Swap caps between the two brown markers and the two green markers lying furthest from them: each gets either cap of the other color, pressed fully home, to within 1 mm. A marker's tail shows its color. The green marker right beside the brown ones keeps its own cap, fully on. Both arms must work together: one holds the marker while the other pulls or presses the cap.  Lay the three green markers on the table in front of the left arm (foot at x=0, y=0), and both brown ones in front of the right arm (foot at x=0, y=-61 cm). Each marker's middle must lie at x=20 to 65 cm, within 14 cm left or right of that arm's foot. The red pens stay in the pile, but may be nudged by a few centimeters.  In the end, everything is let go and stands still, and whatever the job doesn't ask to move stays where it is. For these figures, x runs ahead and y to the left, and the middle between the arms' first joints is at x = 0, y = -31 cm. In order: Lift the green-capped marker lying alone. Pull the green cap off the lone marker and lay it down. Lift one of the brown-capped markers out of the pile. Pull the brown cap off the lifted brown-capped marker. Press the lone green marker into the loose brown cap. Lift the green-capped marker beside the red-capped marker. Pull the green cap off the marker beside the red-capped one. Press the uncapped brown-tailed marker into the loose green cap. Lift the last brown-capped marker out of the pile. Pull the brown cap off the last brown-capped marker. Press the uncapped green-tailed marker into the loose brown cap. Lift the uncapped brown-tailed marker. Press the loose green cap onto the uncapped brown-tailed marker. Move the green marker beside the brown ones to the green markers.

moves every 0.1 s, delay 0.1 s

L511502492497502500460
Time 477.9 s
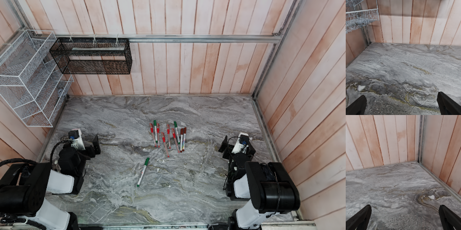C550 R575690375526513596596506473095 L403693380490522597599498511095

L523504485494504501460
L533505477492505501470
L536505474491506501490
L532510473489504501495
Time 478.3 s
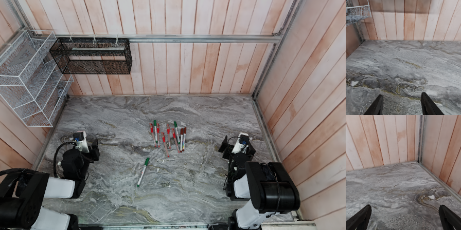C550 R575690375526513596596506473095 L411693375495526596600499505049

L530516472487503502500
L530519471485503502500
L529520470485502503500
L527519470485502503500
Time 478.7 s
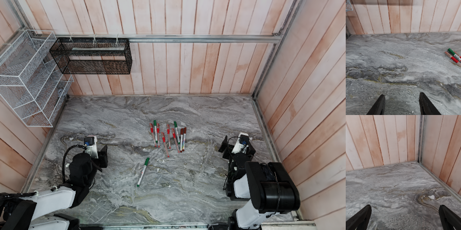C550 R575690375526513596596506473095 L424694367503534594600500497047

L526518470485501503500
L525516472486501503500
L527511474487501503500
L527507476488500503500
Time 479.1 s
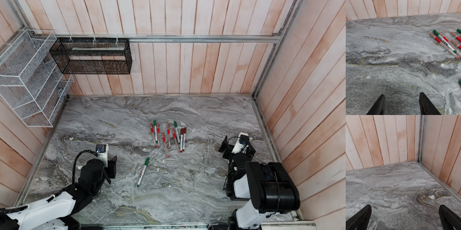C550 R575690375526513596596506473095 L435699357509547588599501489047

L527505476489500502500
L526505476490500502500
L525507475489500503500
L525508475489500504500
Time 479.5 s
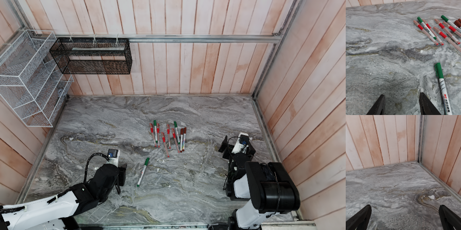C550 R575690375526513596596506473095 L447701349514556581598501482047

L525507476490500503500
L521506479491499503500
L516505482492499503500
L513503485494498503500
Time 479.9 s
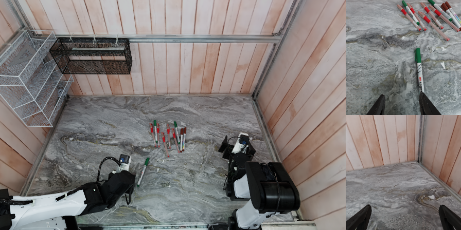C550 R575690375526513596596506473095 L458703341517565574597500477047

L509501489496498503500
L507501491497498503500
L505500494498499503500
L504499495498499503500
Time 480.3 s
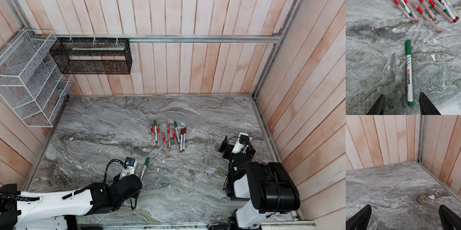C550 R575690375526513596596506473095 L462705337518569570597500476047

L504498495499499503500
L505498495499500502500
L506499495499500503500
L505499496499500503500
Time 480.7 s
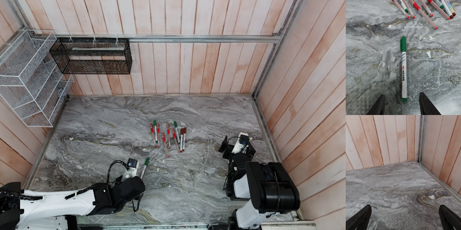C550 R575690375526513596596506473095 L464705335518571568597499475047

L503498497
L500497499
L499498499
L499497500
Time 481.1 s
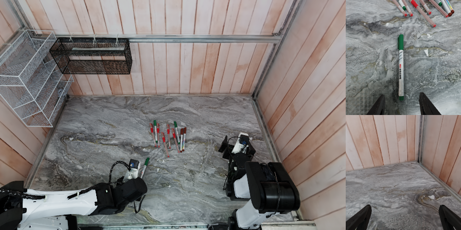C550 R575690375526513596596506473095 L465705334518572567597500475047

L500497500
L499497500
L499498500
L498499501
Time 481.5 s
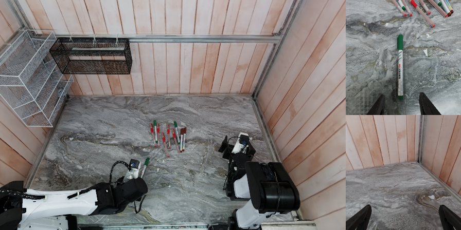C550 R575690375526513596596506473095 L466705334517572567597500475047

L498500501
hold
hold
hold
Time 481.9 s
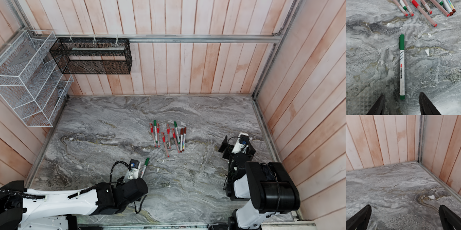C550 R575690375526513596596506473095 L465705334516572568597502475047

hold
L503503510500500499481
L504507519500500499481
L508512528500501499490
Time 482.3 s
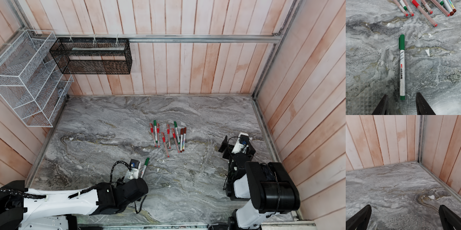C550 R575690375526513596596506473095 L465705335515572568597503476033

L512511530500503498500
L515507523500504496500
L516506518500505495500
L515507513500505495500
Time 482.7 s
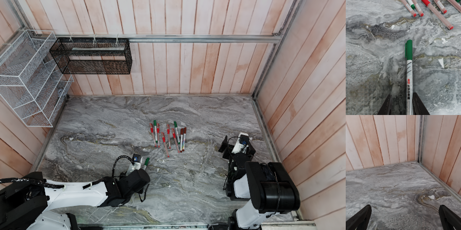C550 R575690375526513596596506473095 L465710343511573568597505478028

L512508511500504495500
L510508507500504496500
L509507505501503496500
L507509503500503496500
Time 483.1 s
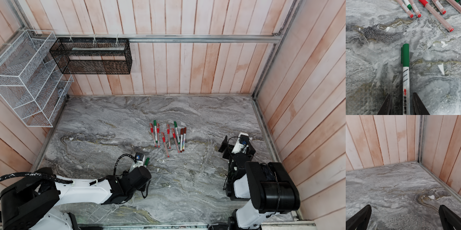C550 R575690375526513596596506473095 L467713346513572568597504476028

L504510502500502497500
L502511500499502497500
L500513499499502498500
L499512498
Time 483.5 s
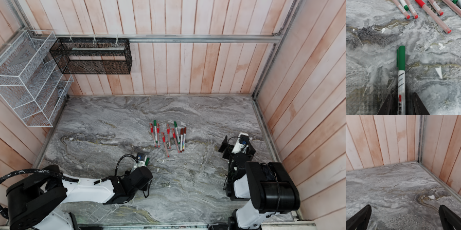C550 R575690375526513596596506473095 L469715347515571568597503476028

L498509498
L499506499
L499505498
L498506498
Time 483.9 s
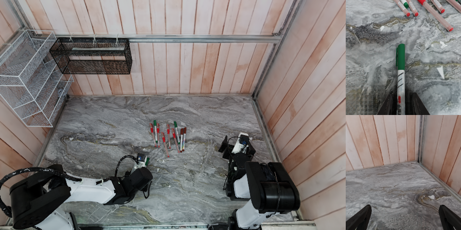C550 R575690375526513596596506473095 L469716347515571569597502476028

L498506498
L498505498
L499504498
L498504497
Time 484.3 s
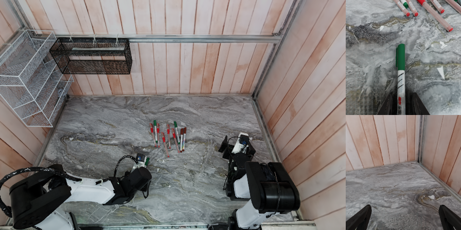C550 R575690375526513596596506473095 L469716347517571568597501475028

L498504497
L498504497
L498504497
L498504497
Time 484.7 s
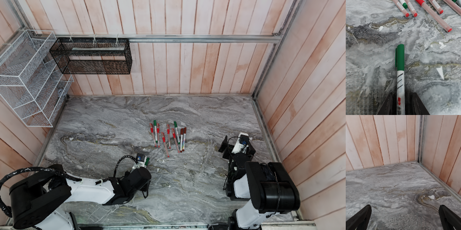C550 R575690375526513596596506473095 L469716347518571569597500475028

L498504497
L498504497
L498503497
L497503498
L498499499
L500495500
L500495500499500501472
L500495500499500501472
L500496500500500501490
L501496501500500500492
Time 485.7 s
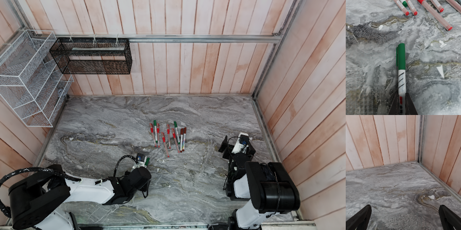C550 R575690375526513596596506473095 L469716347517572568597501474009

L501496501500500500492
L501496501500500500492
R495501499500496497460 L501485501
R490501498501493495460 L501475501
R482502496501488491460 L503467502501503499492
